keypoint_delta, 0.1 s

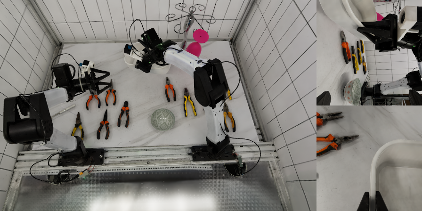R -100 692 595, -60 75 26, 27 -12 96, 7. L -228 664 487, 93 14 33, 18 -98 -10, 92. Camera 845, 1 88 47, 100 -1 0

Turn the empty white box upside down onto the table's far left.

R550473467475478446456479434 L515493521488465501511476514
